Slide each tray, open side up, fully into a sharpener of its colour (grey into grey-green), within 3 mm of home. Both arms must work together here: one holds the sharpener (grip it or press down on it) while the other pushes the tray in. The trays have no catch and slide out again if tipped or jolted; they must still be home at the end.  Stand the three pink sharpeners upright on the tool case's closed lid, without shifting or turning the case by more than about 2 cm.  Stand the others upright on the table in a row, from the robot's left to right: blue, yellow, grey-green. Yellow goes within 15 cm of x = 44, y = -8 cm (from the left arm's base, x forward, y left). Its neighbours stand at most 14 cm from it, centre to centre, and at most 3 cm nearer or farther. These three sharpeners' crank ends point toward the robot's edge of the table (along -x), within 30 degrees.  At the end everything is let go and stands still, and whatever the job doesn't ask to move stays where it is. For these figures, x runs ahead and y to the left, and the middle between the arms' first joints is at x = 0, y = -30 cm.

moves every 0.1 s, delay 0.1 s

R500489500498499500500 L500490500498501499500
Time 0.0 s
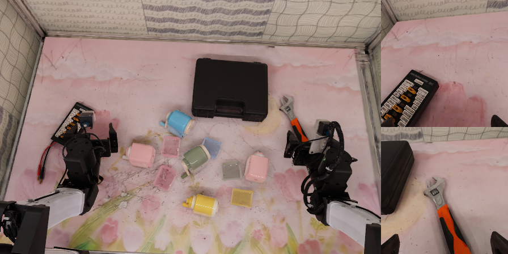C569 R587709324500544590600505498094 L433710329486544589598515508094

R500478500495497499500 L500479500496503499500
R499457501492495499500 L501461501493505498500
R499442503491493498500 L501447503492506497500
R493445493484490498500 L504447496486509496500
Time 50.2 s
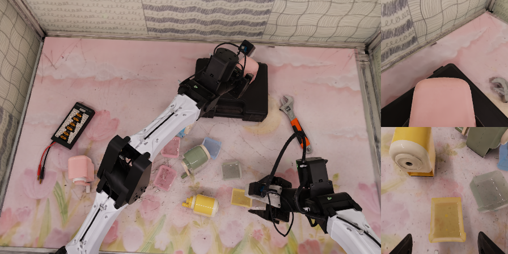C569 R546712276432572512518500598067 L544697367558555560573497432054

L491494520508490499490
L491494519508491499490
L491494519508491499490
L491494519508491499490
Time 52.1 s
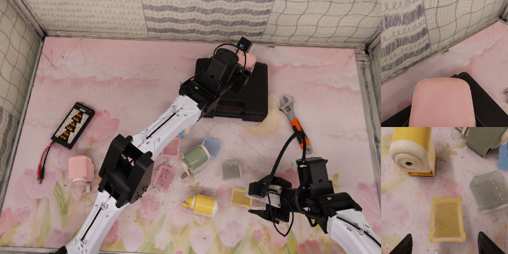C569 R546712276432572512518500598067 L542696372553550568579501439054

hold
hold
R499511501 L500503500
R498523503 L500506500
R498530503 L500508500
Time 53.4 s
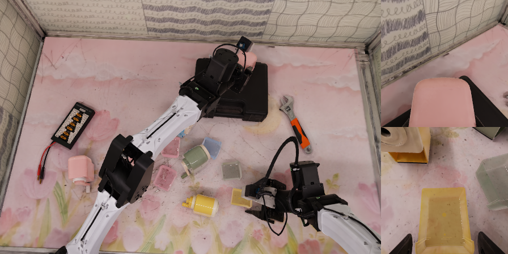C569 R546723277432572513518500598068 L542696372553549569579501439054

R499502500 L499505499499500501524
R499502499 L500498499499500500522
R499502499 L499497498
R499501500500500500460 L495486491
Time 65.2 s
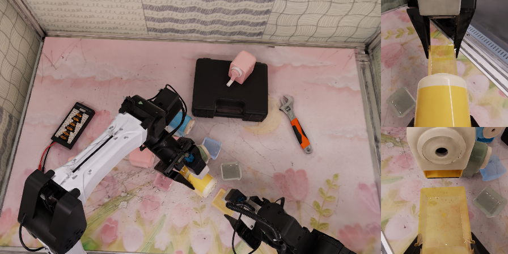C569 R530694268445571543562500579046 L510685284565557450438501421047

R500502499
hold
hold
hold
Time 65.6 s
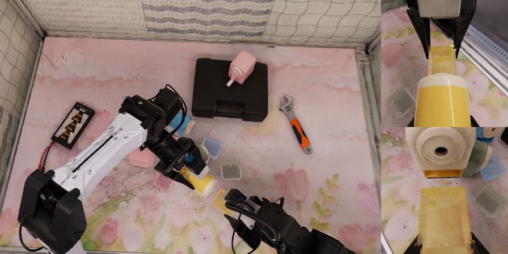C569 R530694268445572543562500579046 L510685284565557450438501421047

hold
R496501502500501500490
R492501505501502501490
R489499507
R489498509
R491492508
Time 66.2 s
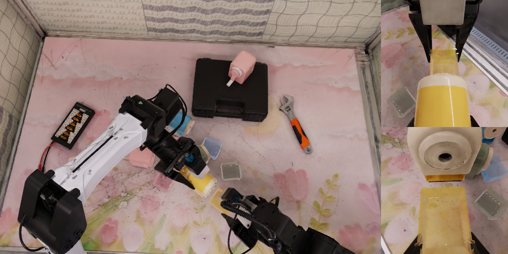C569 R528695269446572543563500578046 L510685284565557450438501421047

R493487506
R495487505
R498494502
R499497502
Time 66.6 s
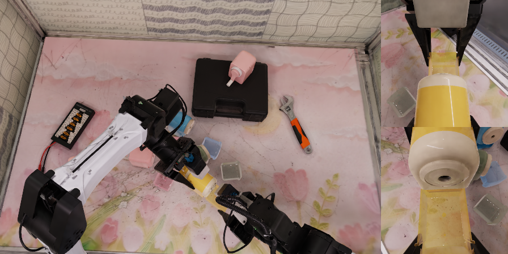C569 R526693270446572544563500578046 L510685284565557450438501421047

R500497501
R500497501
R500497501
R500497501
R500497501
R497497503
R495496505
R492496506
R490496508
R490497508
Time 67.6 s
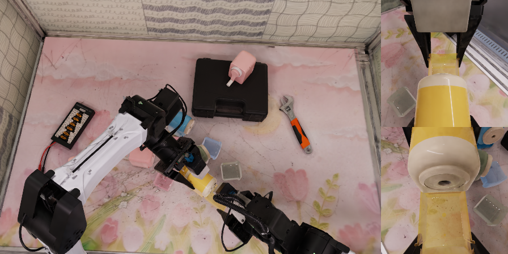C569 R525693271447573544563499578046 L510685284565558450438501421047

R489498509
R491497507
R491498507
R490498507
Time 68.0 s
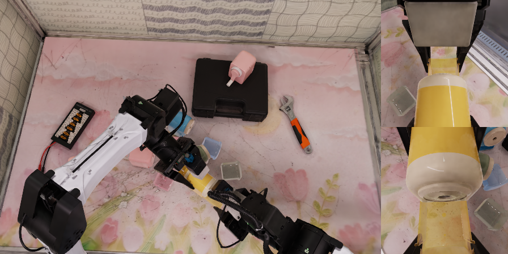C569 R523693272447573544563499578046 L509685284564558450438501421047

R491498507
R493498506
R495498504
R496498503
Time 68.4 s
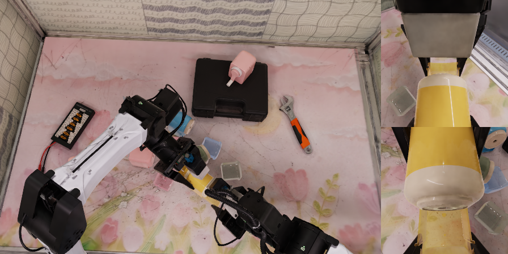C569 R522694273447572544563499578046 L509685284564558450438501421047

R496498503
R496498503
R496498502
R497498501
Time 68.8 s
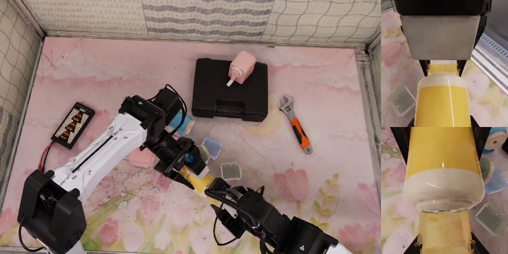C569 R521693274446572544563499577046 L509685284564558450438501421047

R498498501
R498498501
R499499501
hold
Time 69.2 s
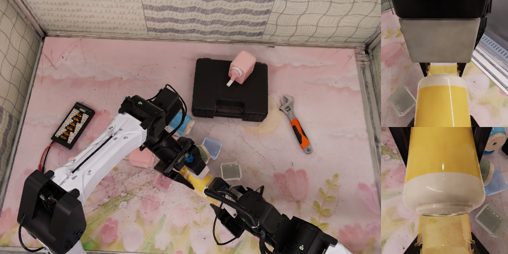C569 R521693274446571545563499577046 L510685284565558450438501421047

hold
hold
R500500500500500500514
R500500500500500500514
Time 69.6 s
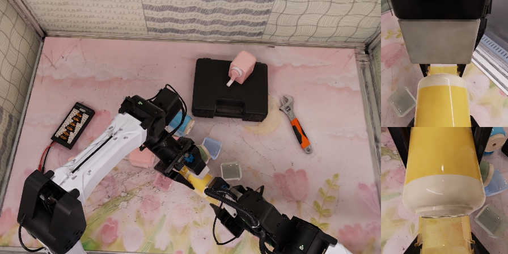C569 R521693274446571545563499577047 L510684284565558450438501421047

R500500500500500500513
R503504498
R505506496498500497500
R505506496498500497500
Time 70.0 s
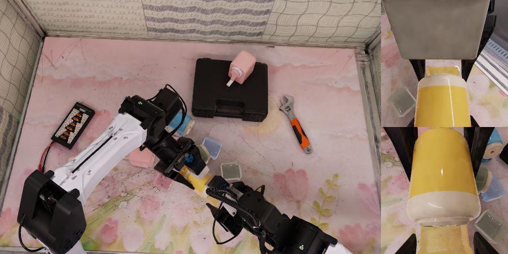C569 R520691275444569546563500577059 L510684284565558450438501421047

R507506495
R508506494500499499500
R513504491502499502500
R518506487504499504500
R517509488503500504500
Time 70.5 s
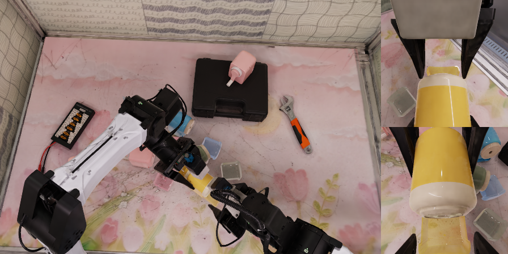C569 R523691273442566548563500577059 L510684284565558450438501421047

R512508491503500503500
R505507496502500501469
R503508498501500500469
R502508499500500499483
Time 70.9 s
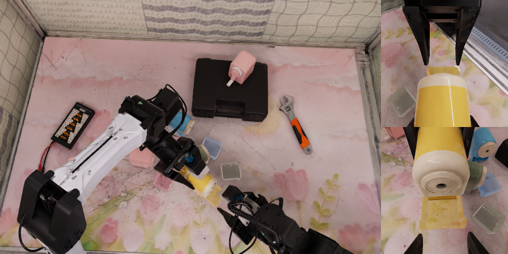C569 R525691271440563549563500577037 L510685284565558450438501421047

R502509498
R502509498
R502509498
R498507501
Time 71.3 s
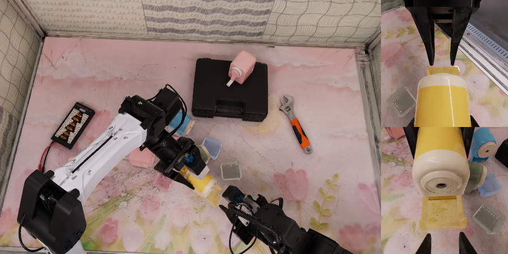C569 R525692271440563549563500577029 L510685284565558450438501421047

R493504505
R489501508
R487499509
R486495510
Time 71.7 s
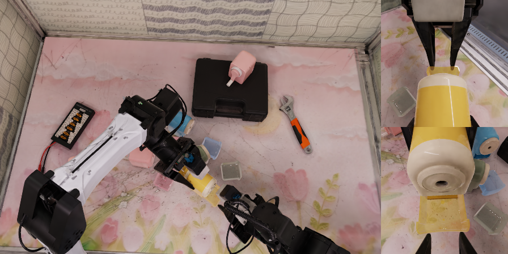C569 R524694272441565548563500577029 L510685284565558450438501421047

R484490511502500503500
R486486510503500504500
R486486510503500504500
R488488509502500503500
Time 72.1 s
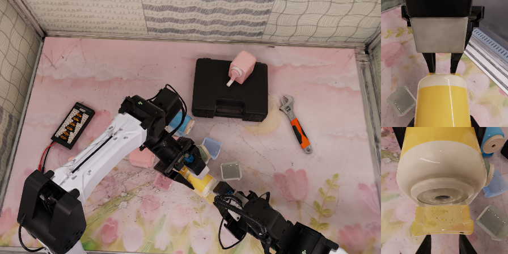C569 R521696274442565548563500577029 L509685284564558450438501421047

R487489510502500502500
R488489509
R488489509
R490490508
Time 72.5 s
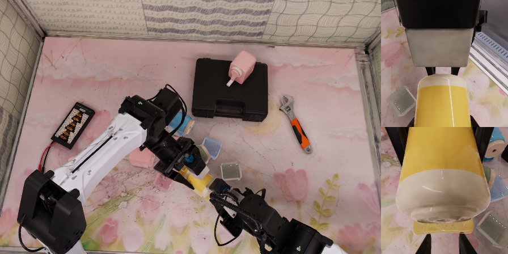C569 R519695275442565548563500577029 L509685284564558450438501421047

R490490508
R492491506
R493491505
R495491505
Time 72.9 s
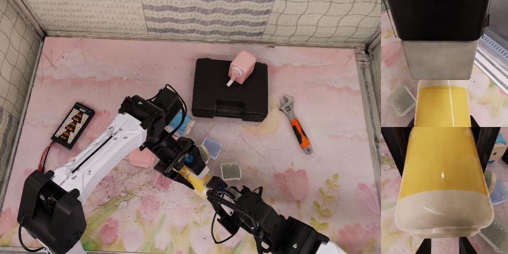C569 R518695276441565548563500577029 L509685284564558450438501421047

R495491505
R495491504
R496493503
R496493503
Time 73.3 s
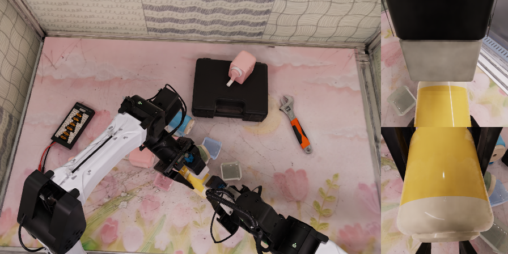C569 R517695277441565548563499578029 L509685284565558451439501421047

R497493503
R497494502
R497495502
R498495501
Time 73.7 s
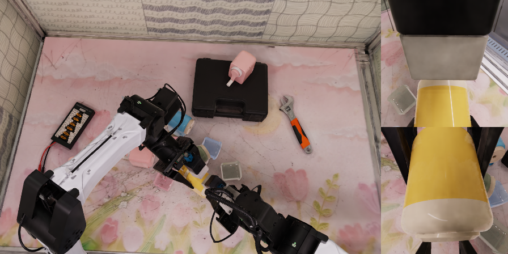C569 R517694277441565548563499578029 L509685284565558451439501421047

R498496501
R498496501
R498496502
R498496502
R498496501
R498496501
R498496501
R498496502
R498496501
R498496501
R498496501
R498497502
R498497501
R498497501
R503496497
R509496494
R520498490501497502500 L498500503499498500490
R532506486499495500500 L496500506499495499490
R537526492497488495540 L492500514498490498490
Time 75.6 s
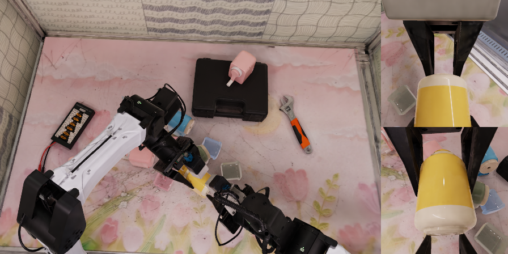C569 R518686277436557552563499578029 L509685284565558451439501421047

R538550495493481489540 L487500521498486498490
R531566499491474485529 L482497531500480497490
R524569495489468486508 L478493537501477496490
R516564491489464488500 L477490540502474495490
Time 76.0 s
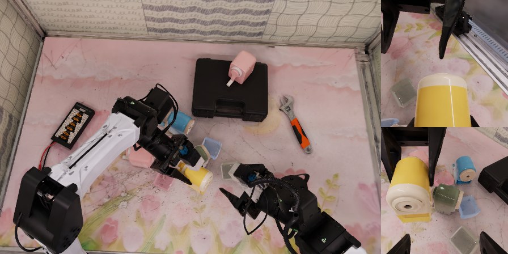C569 R529687286432553551557494582073 L507687288571554456449497414047

R512556489489462492500 L478488544503473495490
R509542491491462496500 L478489545503472495490
R509537491491463498500 L477490547504472495490
R510539486489465498500 L477490548504471496490
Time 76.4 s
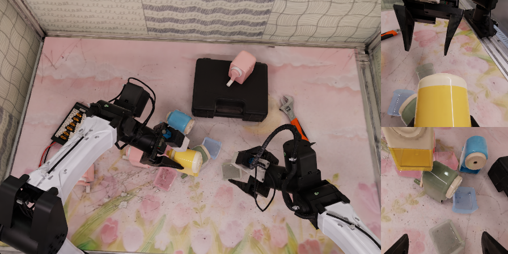C569 R534699298425559530529489595075 L499687300583550477476496403047

R511540480486467498500 L476489550505471496490
R510537474484471498500 L476488552506470497490
R510533469482475499500 L474487553507470498490
R509527462480480499500 L472488555507469500490
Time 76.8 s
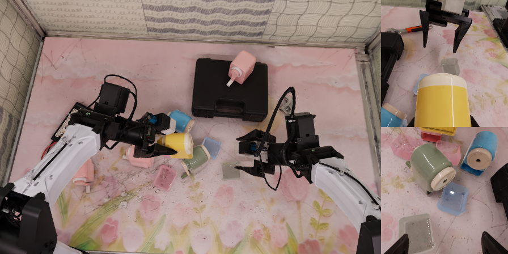C569 R537706308422561514504482598075 L494687310588547497501493400047

R507523458478485500500 L470488557508467503490
R506519454477490500500 L468489558508466504490
R504516453477494500500 L467489559508466505490
R504515454476496500500 L465491560508465506490
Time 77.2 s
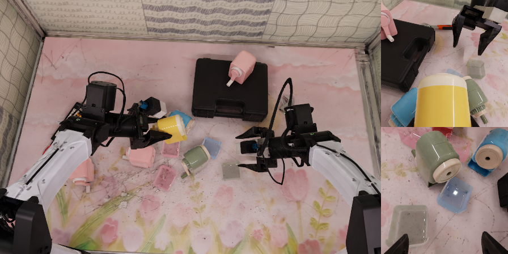C569 R538708308422562507494480598075 L489688320586548516523492403047

R504514456476497500500 L463492560508464506490
R503514457476498500500 L461496560507464507490
R503514458476498500500 L459499560507463507490
R504513461477499500500 L458503561506463507490
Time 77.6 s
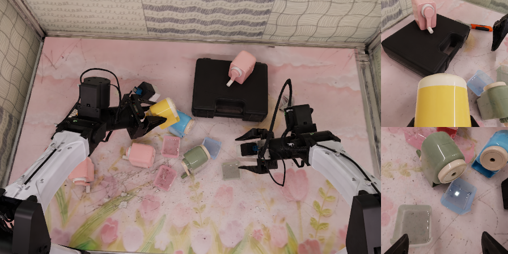C569 R538709307422562505492481598075 L484689331577552537547492412047

R504512463479499499500 L457509562505462507490
R505509469482500498500 L455513562504462507490
R504505476486500498500 L454511563505462507490
R503503482489500498500 L461498553508469506490
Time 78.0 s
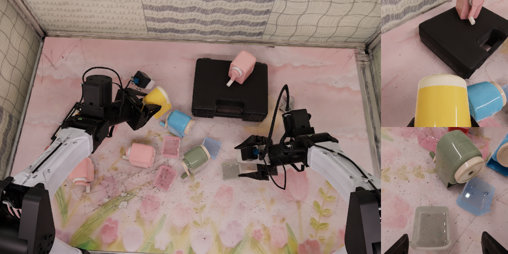C569 R538711301421561498491492599075 L477697342562559552568491427047

R503502487491500498500 L461493554510469506490
R502502490494500498500 L460492556510468506490
R502501494496500499500 L464490552511473505490
R501500498 L463495551509472505490
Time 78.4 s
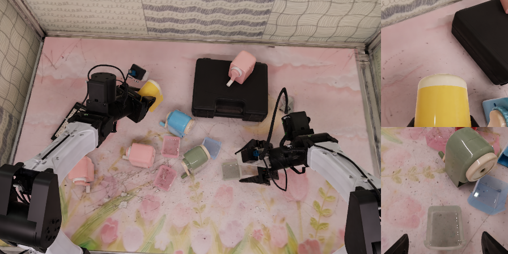C569 R538712298421561493491499600075 L472703351547563561582493444047

L463495548509472505490
L467490545510475505490
L466489543510476505490
L468488539510478505490
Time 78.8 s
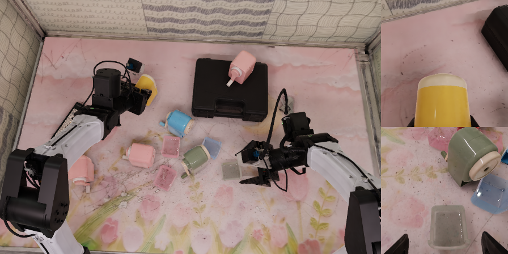C569 R538712297422561492491501600075 L467710359534567566591494459047

L470487538510479504490
L472489534510482504490
L475490530511484504490
L477489528511486504490
